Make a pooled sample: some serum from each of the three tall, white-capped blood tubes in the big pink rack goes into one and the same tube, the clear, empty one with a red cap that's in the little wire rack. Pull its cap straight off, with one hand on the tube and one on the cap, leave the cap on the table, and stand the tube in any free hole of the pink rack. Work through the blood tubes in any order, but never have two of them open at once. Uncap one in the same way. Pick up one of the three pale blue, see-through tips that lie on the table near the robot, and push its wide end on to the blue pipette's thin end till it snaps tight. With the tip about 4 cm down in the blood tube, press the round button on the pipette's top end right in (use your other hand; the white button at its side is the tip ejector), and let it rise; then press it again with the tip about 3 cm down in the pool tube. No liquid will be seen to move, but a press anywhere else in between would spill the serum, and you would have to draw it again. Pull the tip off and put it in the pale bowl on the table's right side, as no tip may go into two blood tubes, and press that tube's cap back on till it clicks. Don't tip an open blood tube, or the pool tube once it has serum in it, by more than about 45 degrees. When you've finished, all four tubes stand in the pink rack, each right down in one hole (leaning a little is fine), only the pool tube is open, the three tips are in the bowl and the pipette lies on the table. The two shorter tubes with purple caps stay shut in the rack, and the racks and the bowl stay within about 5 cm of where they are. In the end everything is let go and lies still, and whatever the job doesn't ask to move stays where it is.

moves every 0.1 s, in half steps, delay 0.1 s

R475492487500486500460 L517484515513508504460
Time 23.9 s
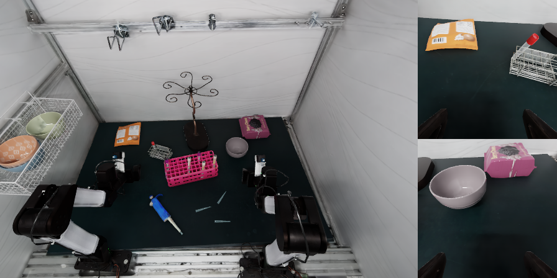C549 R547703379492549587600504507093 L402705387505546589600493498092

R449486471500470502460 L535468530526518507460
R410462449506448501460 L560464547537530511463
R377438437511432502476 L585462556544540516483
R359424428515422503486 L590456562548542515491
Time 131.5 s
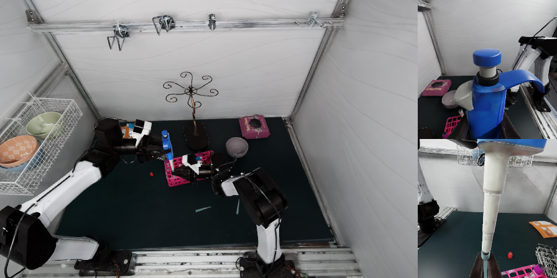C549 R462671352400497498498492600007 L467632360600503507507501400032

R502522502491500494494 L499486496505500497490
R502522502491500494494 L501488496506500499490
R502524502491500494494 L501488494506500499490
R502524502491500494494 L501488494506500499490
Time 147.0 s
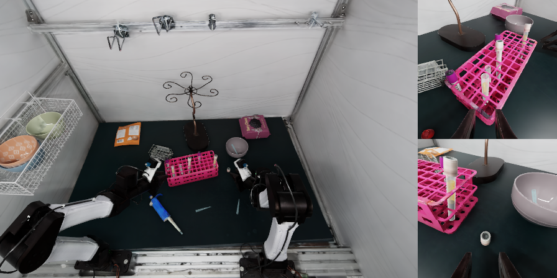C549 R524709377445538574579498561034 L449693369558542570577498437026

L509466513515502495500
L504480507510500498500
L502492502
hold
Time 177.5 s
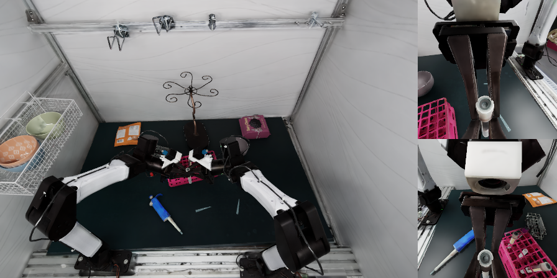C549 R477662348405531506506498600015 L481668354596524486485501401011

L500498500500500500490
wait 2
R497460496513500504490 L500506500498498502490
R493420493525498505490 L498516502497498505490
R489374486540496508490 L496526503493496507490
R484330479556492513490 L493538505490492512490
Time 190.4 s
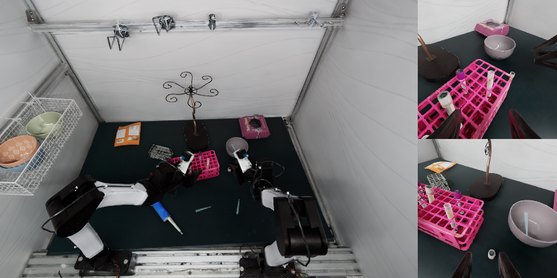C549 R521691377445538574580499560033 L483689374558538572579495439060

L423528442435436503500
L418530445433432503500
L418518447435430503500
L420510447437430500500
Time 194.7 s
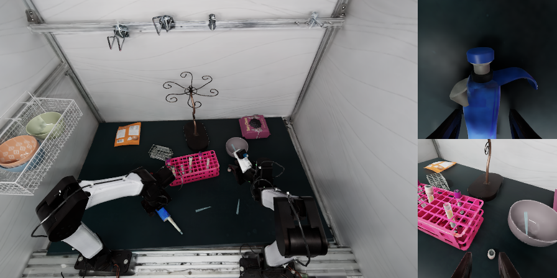C549 R521691377445538574580498560033 L444716336497600499574503567060

hold
hold
hold
hold
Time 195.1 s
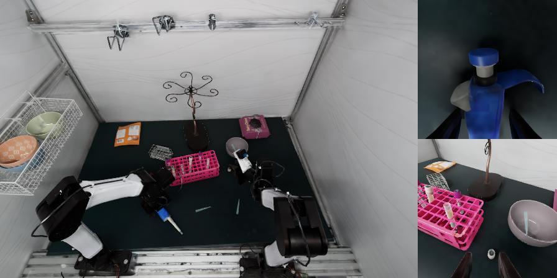C549 R522691377445538574580498560033 L444717335497600500574503567060

hold
L498500500500500500460
L498500500500500500460
L500500500500500500460
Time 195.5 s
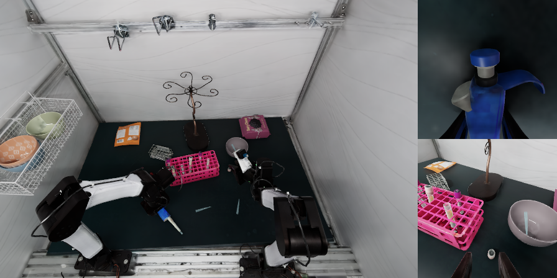C549 R522691377445538574580498560033 L443717335496600500574503567041

L502500502500500500469
L502500502500500500469
L502500502500500500469
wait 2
L495472497498502502490
L490446492497502505490
R500508498498500498500 L496406501504506501490
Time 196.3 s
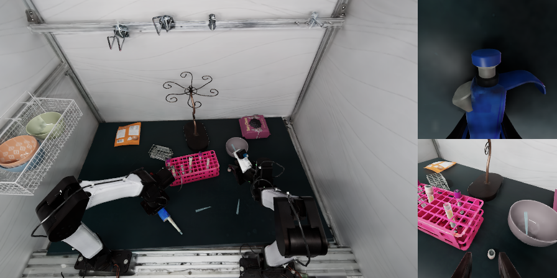C549 R522691377445538574580498560033 L443717335496600499574504567032

R501516494495498497500 L505374513514510497490
R489522478491488485493 L506368521531526492490
R480528461485480475493 L502380522541538492490
R462522444482466459495 L499400515550552494490
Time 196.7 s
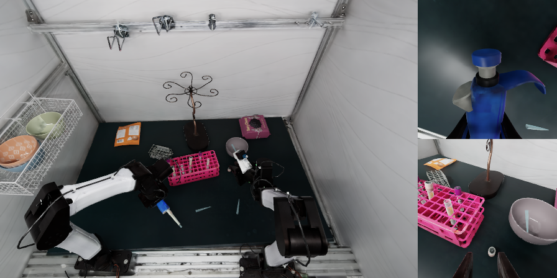C549 R521693375445541573579497561029 L445701339499600509577495564032

R446510435482454449500 L502406520558558494490
R439504431482448442500 L505410525564562491490
R444514424477448437500 L508412531569562490490
R450528412473448434500 L516408538573564487490
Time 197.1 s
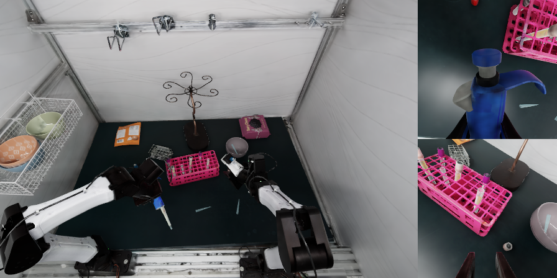C549 R513693367442558558561484577027 L443689341509594533590478538032

R455530409470448433500 L524404540575566485490
R459528408470448433500 L529398541576566483490
R462526410472450432500 L531392543578566482490
R464532411470450431500 L535386540580568480490
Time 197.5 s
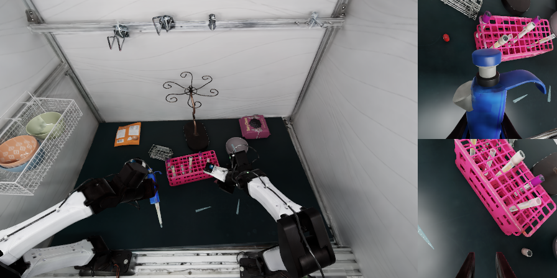C549 R504694355450578537531476592027 L443679345527580554594467501032

R467534409469450429500 L538380537583570477490
R470530412469452429500 L539374533585572475490
R471524414472452430500 L540366529589574474490
R474520424475456436500 L542358524591576474490
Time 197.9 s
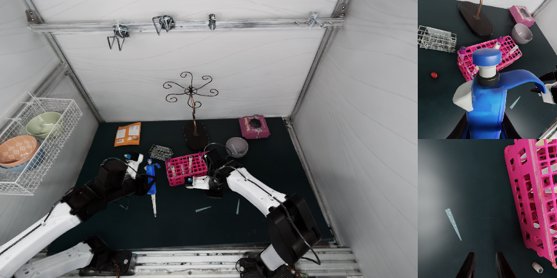C549 R496696344466592519501480598027 L443671350545562564589466471032

R480516429478460441500 L542354518595578475490
R493514442482470451500 L539352513597578474490
R499510453484476460500 L538354507597578476490
R510508469488486470500 L533364502592572480490
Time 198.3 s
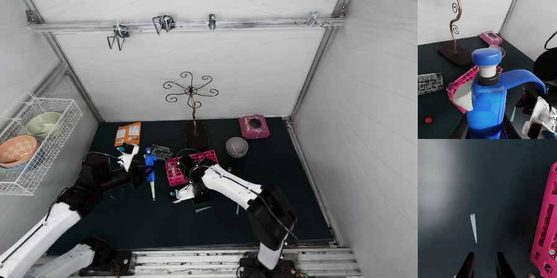C549 R488698335490599506473491596027 L445658358570533563571473435032

R516504478490494480500 L528372496588568482490
R517504484491498485500 L524384489576558485490
R515504485491498487500 L520392486569548486490
R512502487492498489500 L516400478557534489490
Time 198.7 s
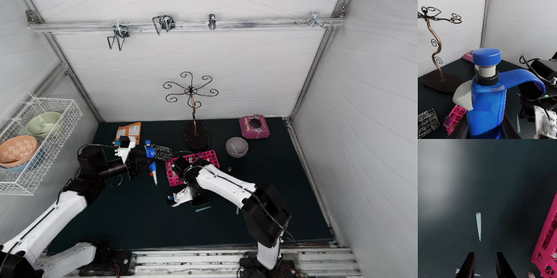C549 R488698333496600505469494595027 L447650363585514550552486416032

R510502488492498491500 L512408477549524492490
R506502491495498493500 L508422478540518494490
R506504491495498495500 L504430481534514495490
R503502493 L503438483532510496490
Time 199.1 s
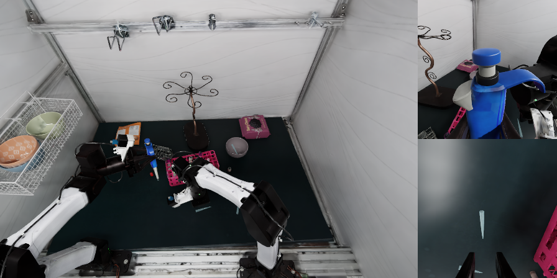C549 R489698332499600502469498595027 L449646362590507544544493410032

L503442485530510496490
L502448487526508497490
L500460490520504496490
L498476492512502498490
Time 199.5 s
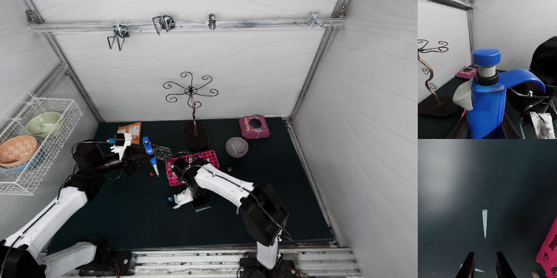C549 R490698332500600501468499595027 L449641362591502541541500409032

L499492496
hold
L501508504
L499508504
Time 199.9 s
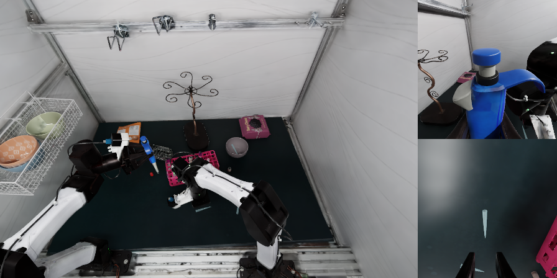C549 R490698332500600501468499595027 L449637360592498539539506408032

L499508504
L499508504
L499508504
L501508504
L499508504
L499508504
L500506502
L500506502
L500506502
L500506500
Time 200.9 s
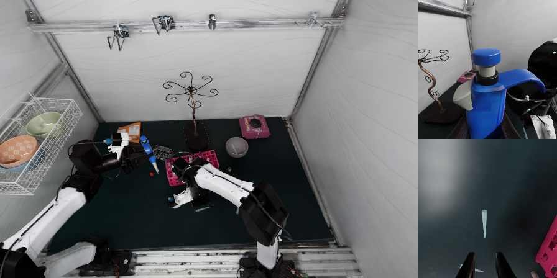C549 R490698332500600501468499595027 L449637361592499540540506408032

L500504500
hold
hold
hold
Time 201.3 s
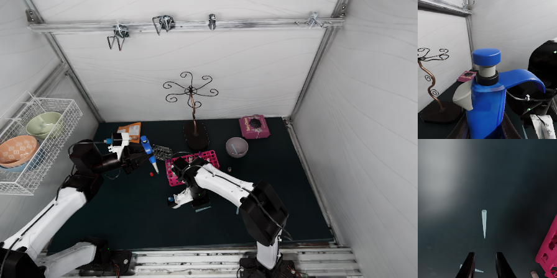C549 R490698332500600501468499595027 L449637361592499540540505408032

hold
R495520503502500502500
R491540508505500503500
R496570503
R504592497500500498500
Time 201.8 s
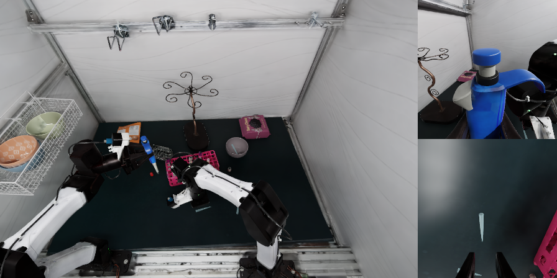C549 R488700332498600503468497595027 L449638361592499540540505408032

R507590496
R502576502
R500556502502500502500
R500546502502500500500
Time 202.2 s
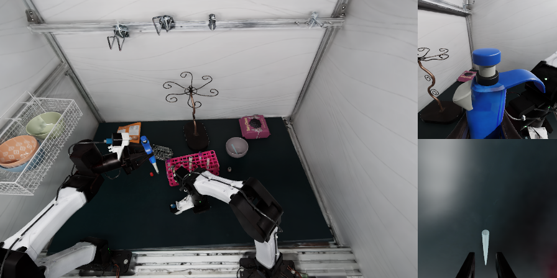C549 R490713331500600501468499595027 L449638361592499540540505408032

R504530499
R506520499
R509512496
R509510494
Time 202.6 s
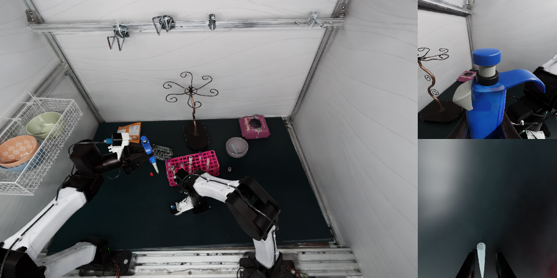C549 R489717332499600502468498595027 L449638361592499540540505408032

R511510494
R513510493
R511508494
R507506496
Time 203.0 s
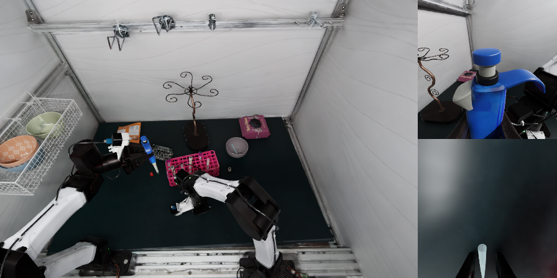C549 R489717332499600502468498595027 L449638361592499540540505408032

R504502499
hold
hold
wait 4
R502502502500500500474
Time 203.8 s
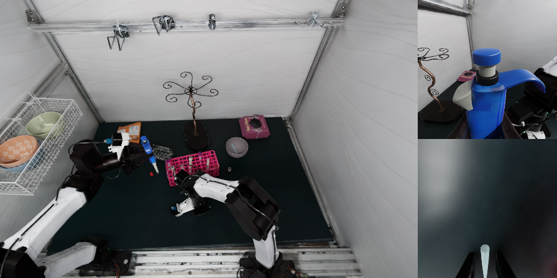C549 R489718331500600501468499595027 L449638361592499540540505408032

R502502500500500500474
R502502502500500500491
R500500502500500500494
R500500502500500500494
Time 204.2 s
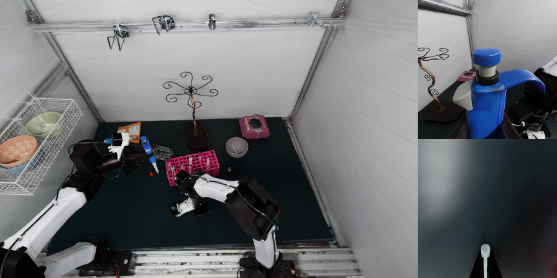C549 R490718331500600501468499595007 L449638361592499540540505408032

R500500502500500500494
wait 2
R498476498498500502494
R497450496496498503494
R488426502496500519494
R474404513495500538494
R470402522493504565494
R469408531490508582494
